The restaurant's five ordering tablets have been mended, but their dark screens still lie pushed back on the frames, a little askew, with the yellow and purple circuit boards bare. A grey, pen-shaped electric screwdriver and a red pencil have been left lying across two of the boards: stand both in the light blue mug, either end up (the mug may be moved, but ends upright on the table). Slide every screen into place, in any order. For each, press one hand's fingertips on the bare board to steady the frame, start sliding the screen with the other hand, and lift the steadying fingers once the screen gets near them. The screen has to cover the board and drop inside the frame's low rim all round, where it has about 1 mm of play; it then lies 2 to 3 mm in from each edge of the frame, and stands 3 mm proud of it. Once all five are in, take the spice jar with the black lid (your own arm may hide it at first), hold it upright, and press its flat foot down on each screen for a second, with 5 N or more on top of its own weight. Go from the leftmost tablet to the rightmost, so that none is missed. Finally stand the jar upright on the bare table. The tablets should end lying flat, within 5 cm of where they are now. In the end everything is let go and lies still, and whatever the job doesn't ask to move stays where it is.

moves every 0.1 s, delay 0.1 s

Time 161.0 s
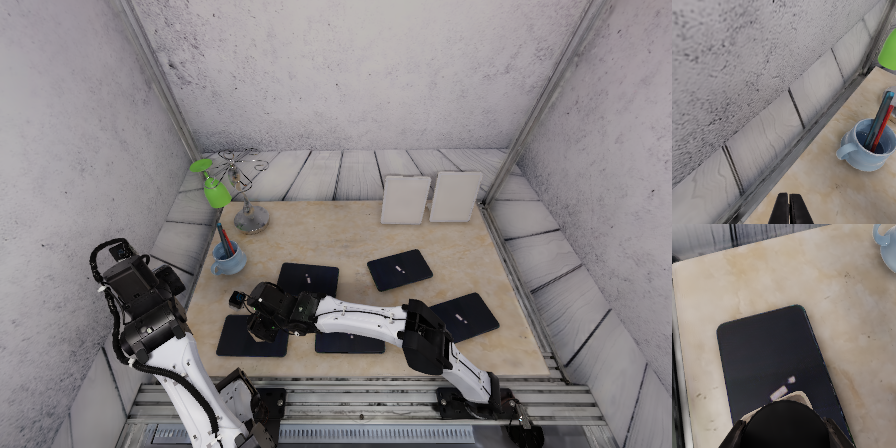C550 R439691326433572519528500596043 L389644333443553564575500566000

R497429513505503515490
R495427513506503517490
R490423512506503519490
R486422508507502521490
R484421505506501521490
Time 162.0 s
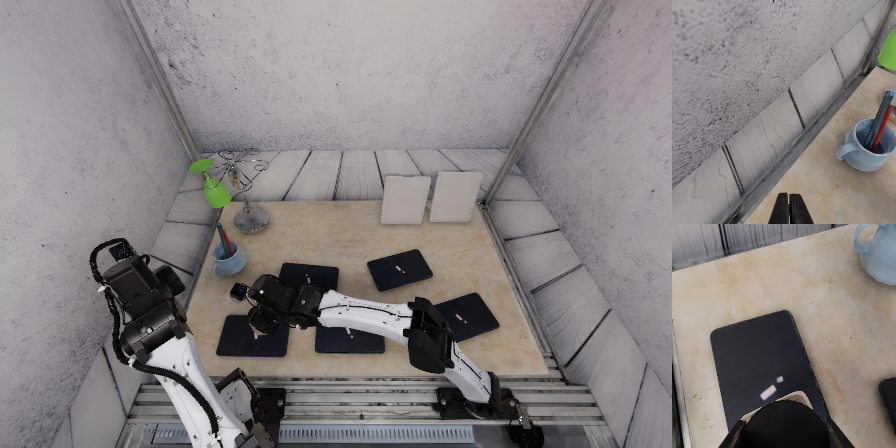C550 R441684329432570522531500595043 L389644333443553564575500566000

R515460531503506510490
R521485537502507504490
R524504536500507500490
R526513534499507498490
R518509524500505499490
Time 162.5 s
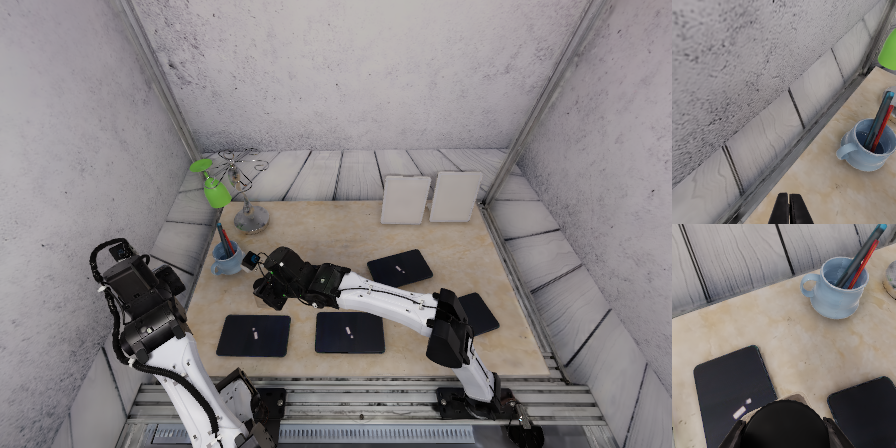C550 R448670342428562532540500592043 L389644333443553564575500566000

R518502524501505501490
R520498526501505502490
R524499531501506502490
R519499527501505502490
R519503528501505502490
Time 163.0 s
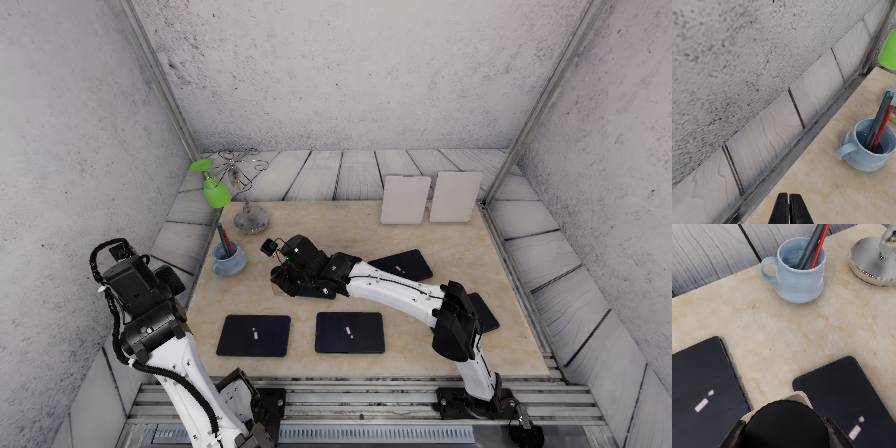C550 R457672353433564537549500587043 L389644333443553564575500566000

R519506527501504501490
R522509530501505501490
R517506524502504501490
R518509525502504501490
R517513524502503501490
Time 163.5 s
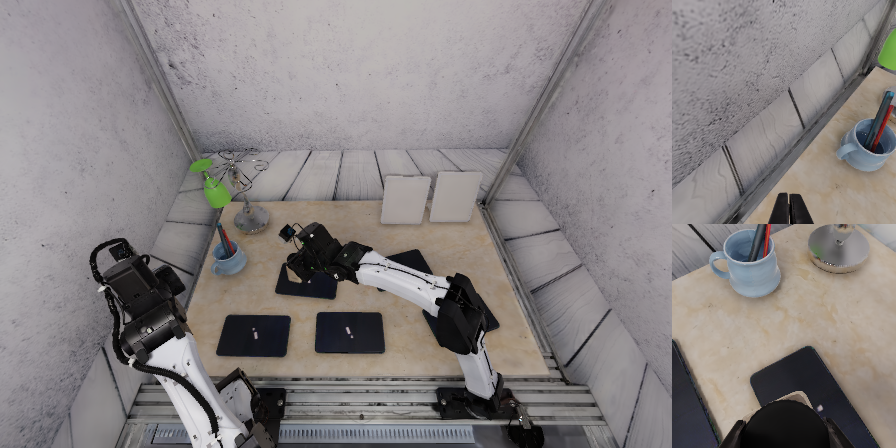C550 R466675364437565543556500583043 L389644333443553564575500566000

R520517527501504501490
R515514522
R512521518501503501490
R508529514501502500490
R505535507
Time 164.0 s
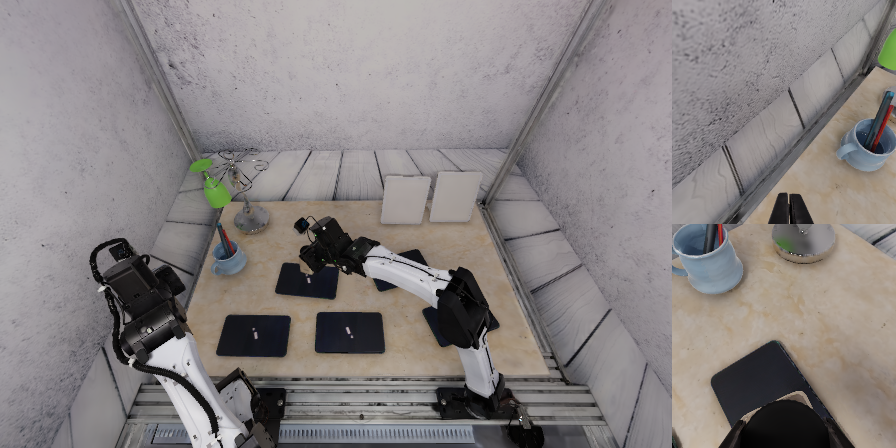C550 R474680375441565548563500577043 L389644333443553564575500566000

R502535503499500499490
R499529503
R498526503
R499536497497499496490
R502549491494498492490
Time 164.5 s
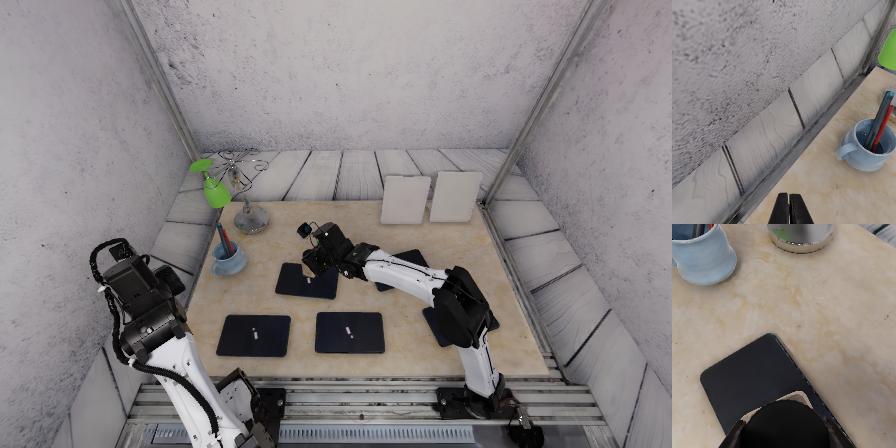C550 R475686375442565549564500577043 L389644333443553564575500566000

R506557488492498489490
R510565485490498487490
R516570483488499485490
R518569482487499484490
R516560483489499486490
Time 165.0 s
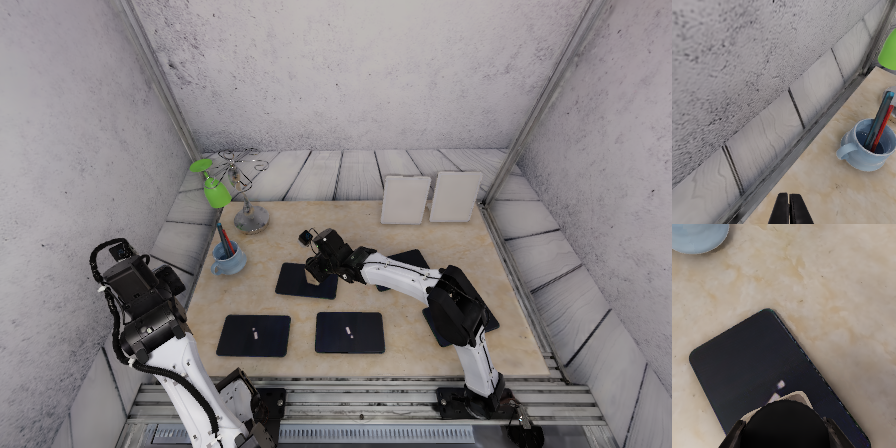C550 R478695373446572545564500577043 L389644333443553564575500566000

R512549486491499489490
R512549486491499489490
R513549487491499489490
R513549487491499489490
R512549486491499489490
R512548486491499489490
R513547487491499489490
R513546487491499489490
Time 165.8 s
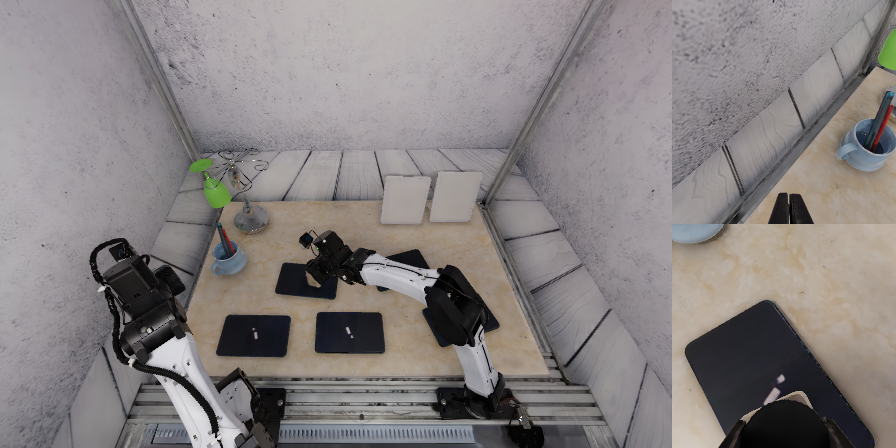C550 R478696373446572545564500577043 L389644333443553564575500566000

R514545486491499488490
R515545485491499488490
R516545485490499488490
R516545485490499488490
R516544485490499487490
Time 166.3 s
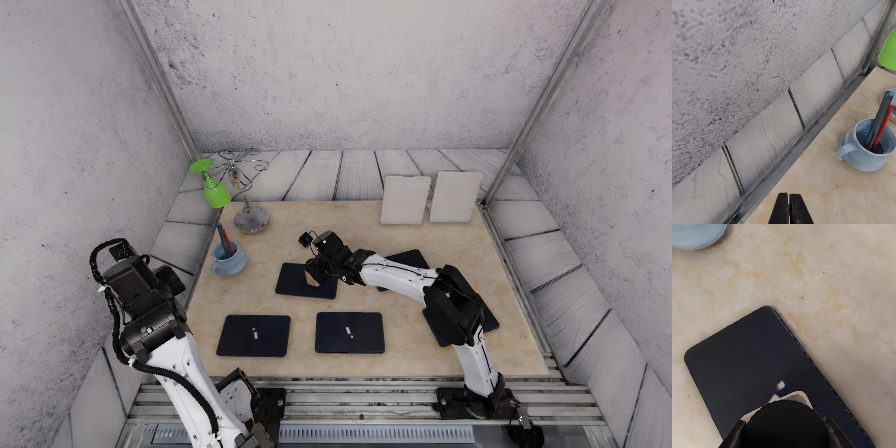C550 R477696374445570545564500577043 L389644333443553564575500566000

R517545484490499487490
R509527491494499493490
R501509497498499498490
R501509497
R502511496498499497490
R502511496498499497490
R502511496498499497490
R502511496498499497490
R502511496498499497490
R502511496498499497490
R502511496498499497490
R502511496498499497490
R502511496498499497490
R502511496498499497490
R502511496498499497490
R502511496498499497490
R498496499501499500490
R495482503503499504490
R491468506506499507490
R487454508509499510490
R487436508509499511490
R488419508510499512490
R487419508510499512490
R486423509511499514490
R490426504511499514490
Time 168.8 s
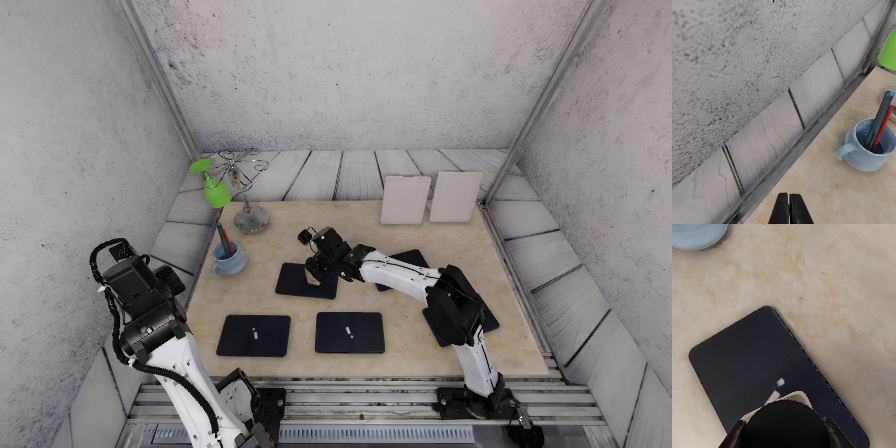C550 R477693374447572544564500577043 L389644333443553564575500566000

R494425498511498513490
R493423500512498514490
R491421502513498516490
R489420504514498517490
R488422505514498517490
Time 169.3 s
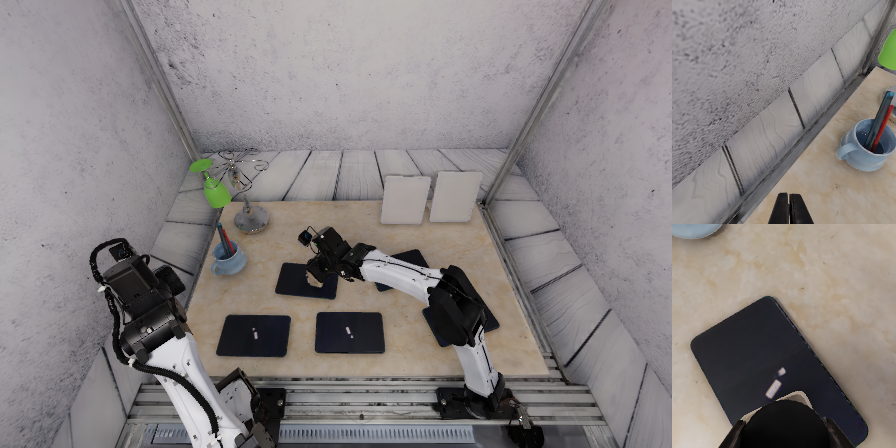C550 R478693372449575542564500577043 L389644333443553564575500566000

R488424506514498517490
R488424506514498517490
R488427506513498516490
R497434493512497514490
R507447481509497511490
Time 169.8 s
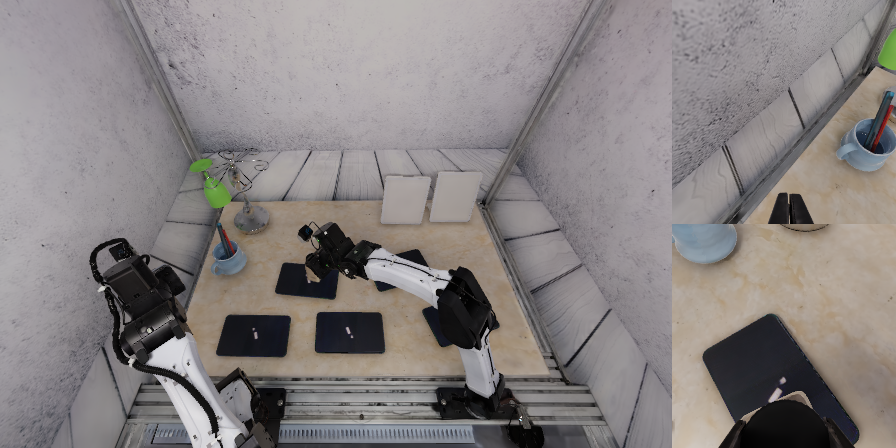C550 R478684372444569545563500578043 L389644333443553564575500566000

R511465478506497507490
R516484473502497504490
R517498472501497502490
R521505468500497500490
R522502466501497501490
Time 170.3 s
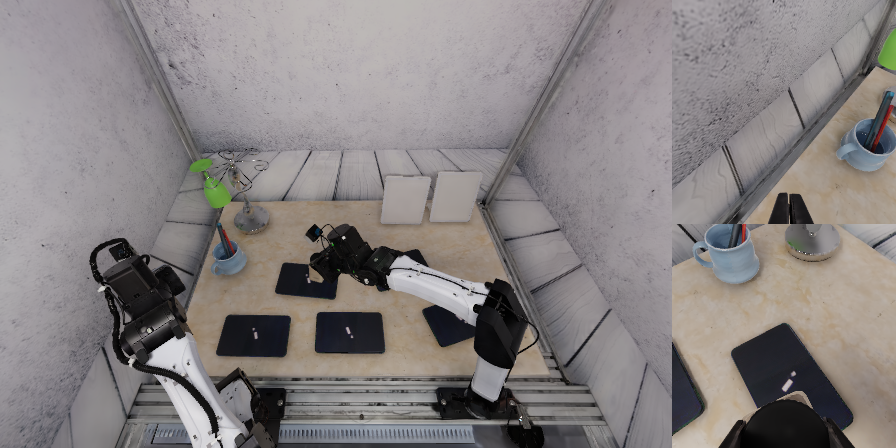C550 R484673361438564546559499580043 L389644333443553564575500566000

R521497467502497503490
R521496468502497503490
R520500469502497503490
R519504469501497502490
R520509469501497502490
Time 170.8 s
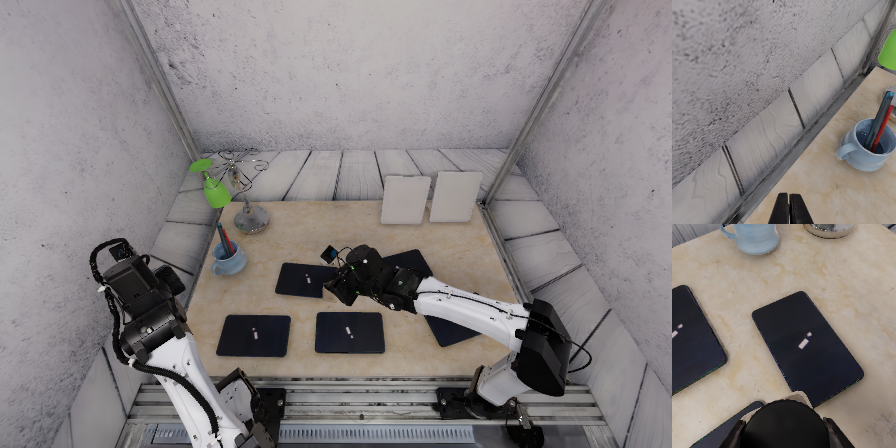C550 R494674345436564543555499583043 L389644333443553564575500566000

R519515470501497501490
R519519472501498501490
R516520476500498501490
R512525483500499501490
R508528490500499501490
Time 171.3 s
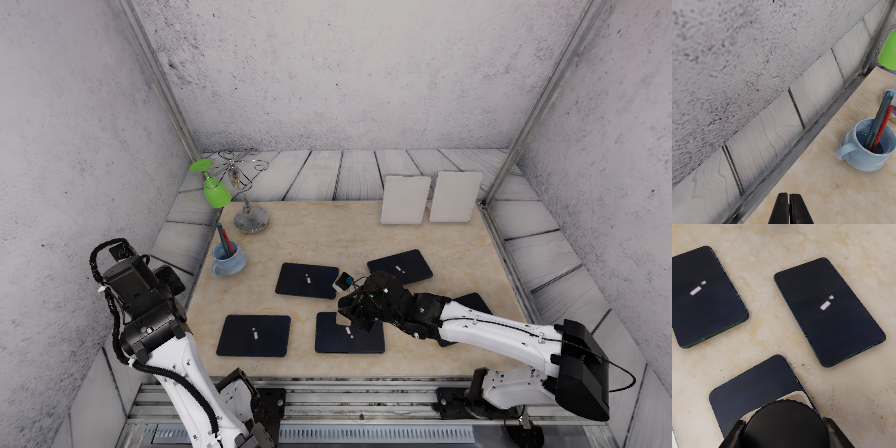C550 R503682331435566538550499587043 L389644333443553564575500566000

R503527496500500500490
R500522500
R496514503
R495513504
R500522504498502497490
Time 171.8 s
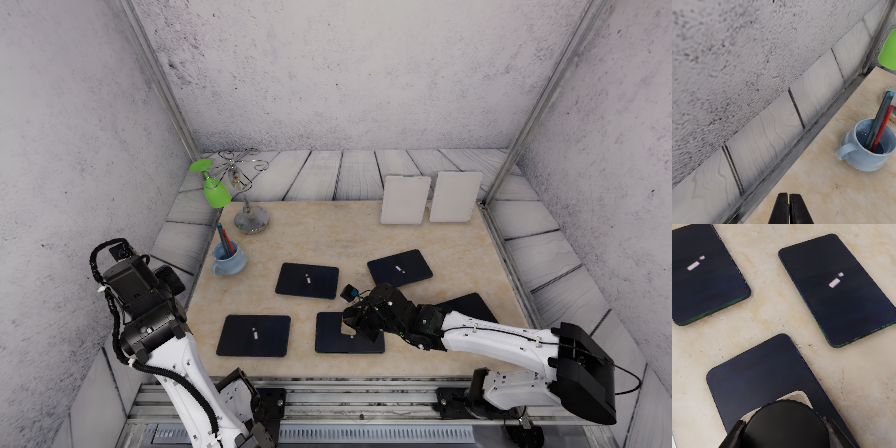C550 R505689328435566537549499587043 L389644333443553564575500566000

R504530503496502493490
R510537499494502489490
R517542495492502486490
R525546490491502483490
R529548489490502482490
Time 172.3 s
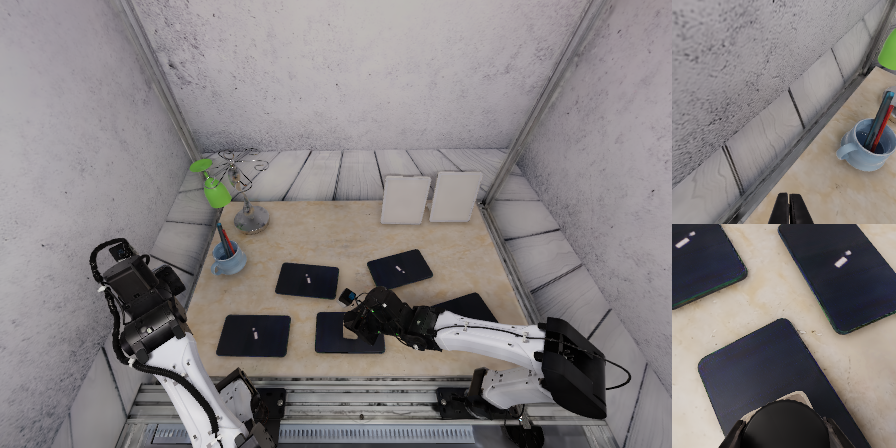C550 R506696328438571535549500587043 L389644333443553564575500566000

R530549488490502481490
R530548488490502482490
R529548487490502482490
R529548488490502482490
R529548488490502482490
R529548488490502482490
R529548487490502482490
R529547487490502482490
R529547487490501482490
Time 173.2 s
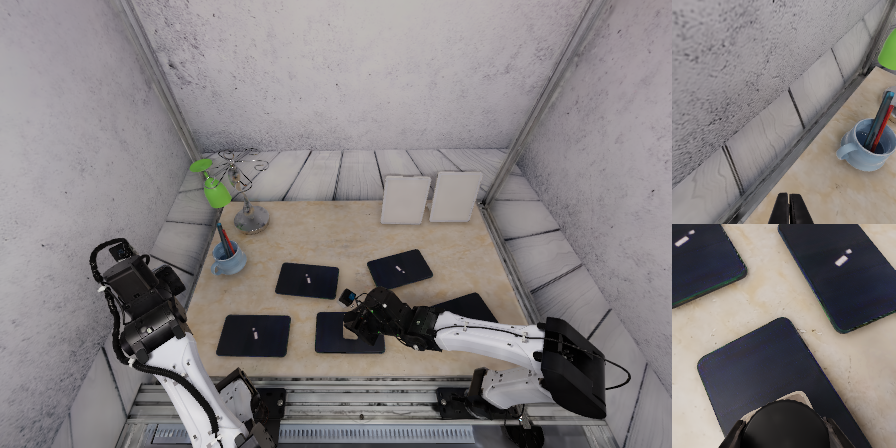C550 R506696328438571535549500587043 L389644333443553564575500566000

R529547487490502482490
R528547486490501482490
R528547486489501482490
R529546487489501482490
R516529493494501489490
R504512500498501496490
R505513500498501496490
R506514500497502495490
R505514500497502495490
R505514500497502495490
R506514500497501495490
R506514500497501495490
R505514499497501495490
R506514498497501495490
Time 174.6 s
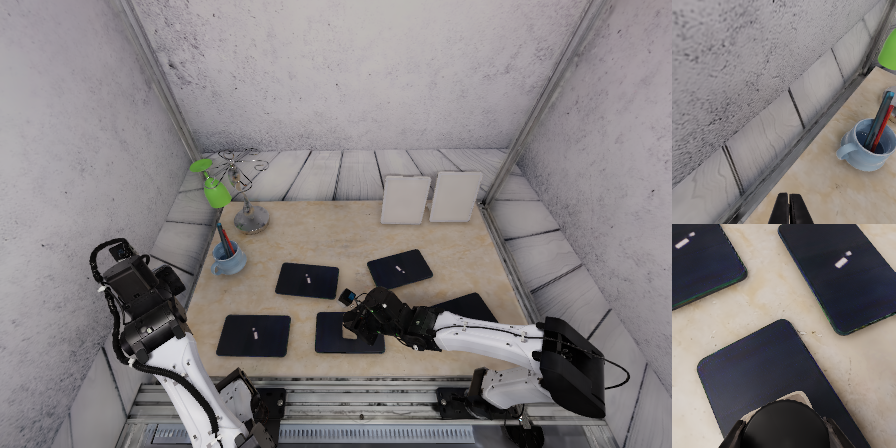C550 R505696328438570535549500587043 L389644333443553564575500566000

R507514497497501495490
R508513497497501495490
R508513497497501495490
R508513497497501495490
R508513497497501495490
R503501500499501499490
R497488503502501503490
R492476506504501507490
R487464509506501511490
R487446508507501512490
R488429508507501512490
R487430508507501513490
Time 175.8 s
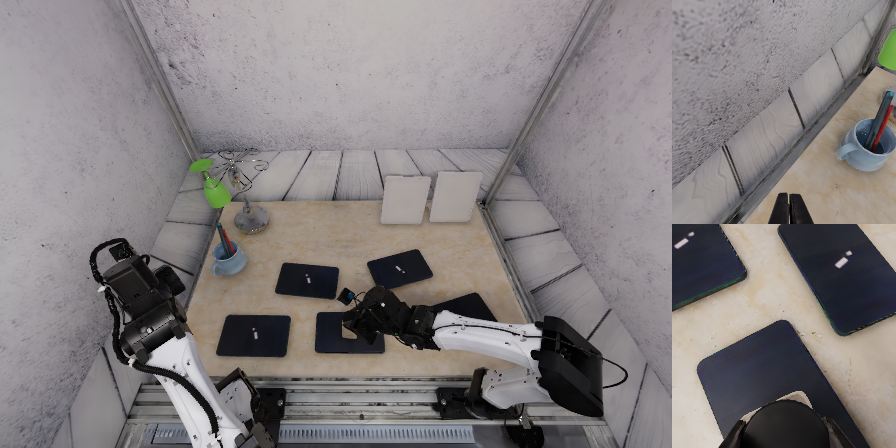C550 R505695329439571535549500587043 L389644333443553564575500566000

R493432514508503514490
R501444517507506512490
R512453526506509510490
R517451535507512510490
R517449538508512511490
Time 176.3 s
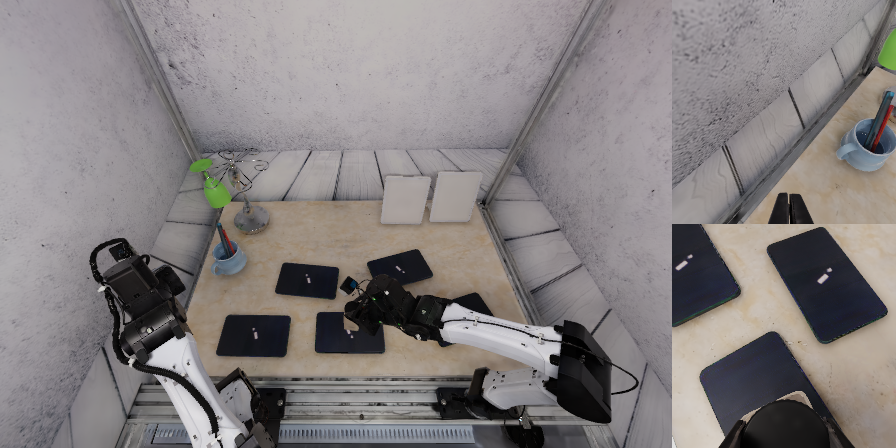C550 R508686332440571538553500585043 L389644333443553564575500566000

R517449540509512512490
R518452540510511512490
R520454542510511511490
R512454533510508511490
R511454533511507511490
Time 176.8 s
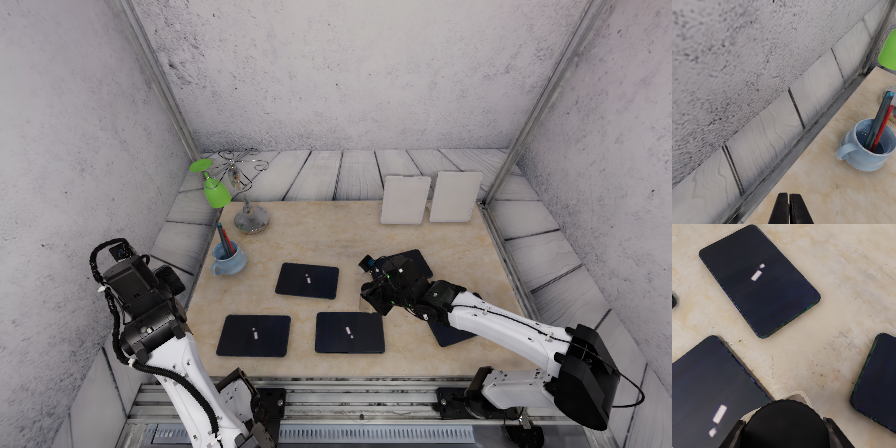C550 R519685344448572547567500574043 L389644333443553564575500566000

R511455536512507510490
R517458541512509510490
R512459537512507509490
R510462537511506509490
R511463539511506508490
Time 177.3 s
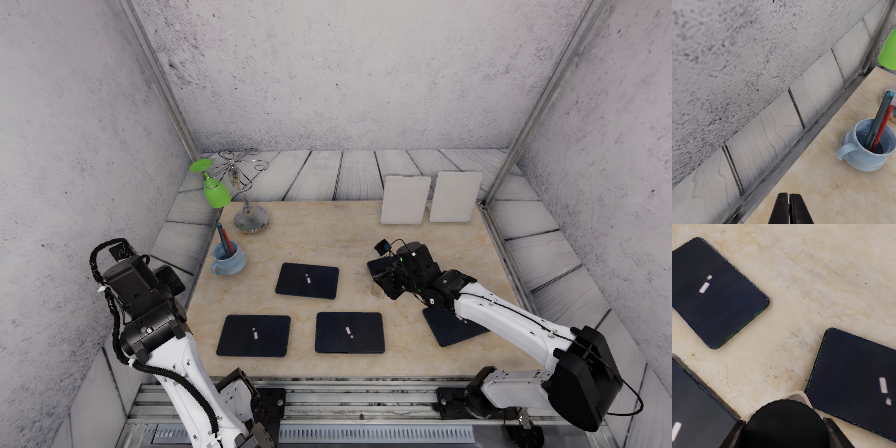C550 R530683356456571554577500563043 L389644333443553564575500566000

R516463544512508508490
R511463538513507508490
R510464538513506508490
R511464542514507508490
R517463550515509507490
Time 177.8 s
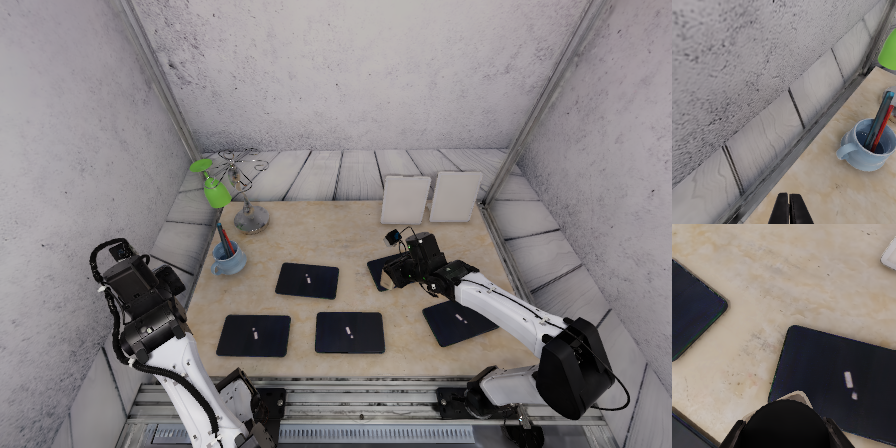C550 R539685365463573557584501554043 L389644333443553564575500566000

R512461544516507507490
R511464543516507507490
R512468544515508506490
R517473550515510506490
R513470544515508506490
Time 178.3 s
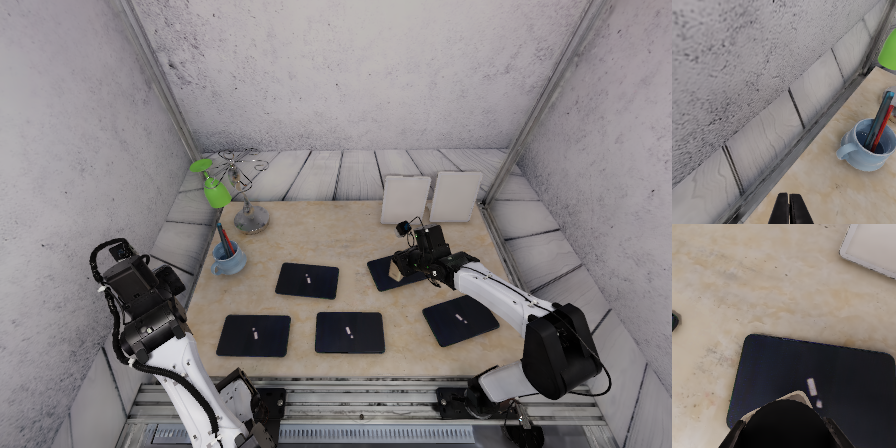C550 R547688374470574560590501544043 L389644333443553564575500566000

R510475540515508505490
R508480539515509505490
R505477536516508505490
R503479530515506505490
R500479524514505505490
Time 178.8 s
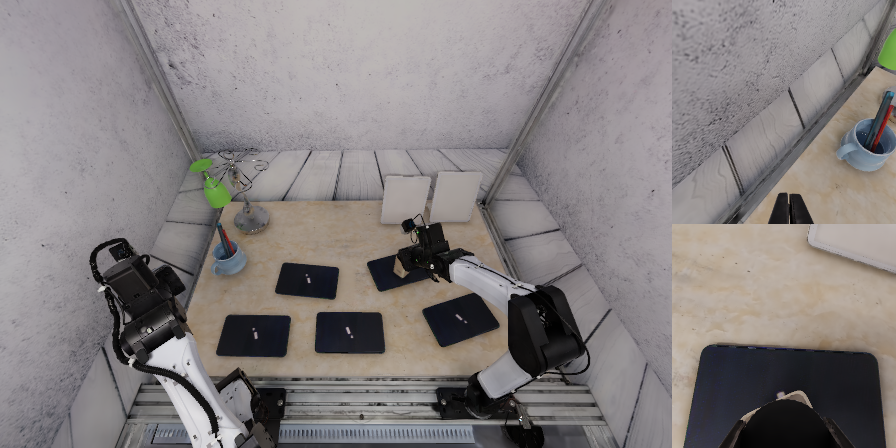C550 R554696382477575562594500535043 L389644333443553564575500566000

R499481520513503504490
R499485518512503504490
R499494509508502502490
R499505499503501501490
R502515492497501499490
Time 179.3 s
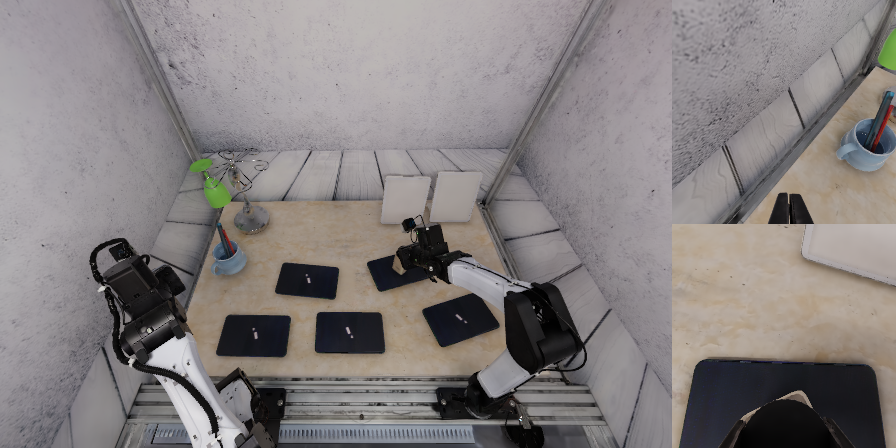C550 R554696385476571566594500534043 L389644333443553564575500566000

R505524485492501497490
R510536476486501495490
R512544469482501493490
R512546468481501493490
R512546468481501493490
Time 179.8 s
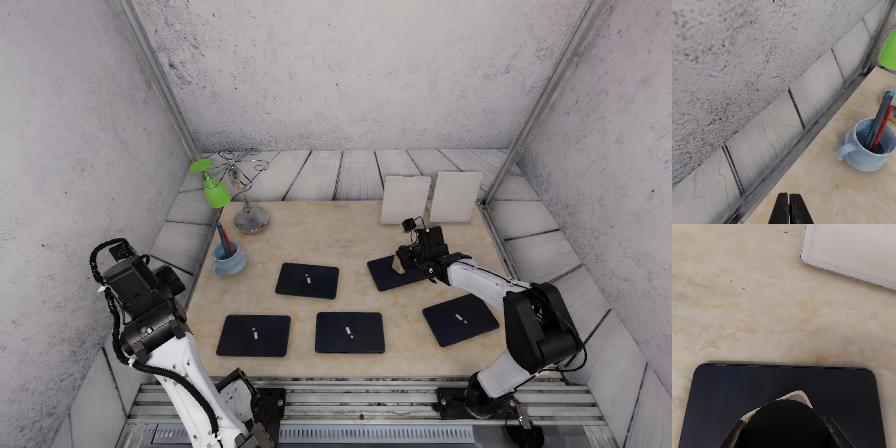C550 R554696385476570567594500533043 L389644333443553564575500566000

R512545468481501493490
R512545468481501493490
R512545468481501493490
R512545468481501493490
R512545468481501493490
R512545468481501493490
R512545468481501493490
R512545468481501493490
R512545468481501493490
R512545468481501493490
R512545468481501493490
R508528481489501496490
R504510493496501499490
R504511493496501498490
R503512491495501498490
R503513491495501498490
R504513491495501498490
R504513491495501498490
R504513491495501498490
R504513491495501498490
R504513491495501498490
R504513491495501498490
R504513491495501498490
R504512492495501498490
R504512492495501498490
R504513491495501498490
R502499497499501500490
R500486503504501501490
R499474508508501503490
R497461514512501504490
R497443513513501505490
R496426513514501505490
R496427513514501505490
R501426510516503505490
R506432503515505505490
R516441492514507505490
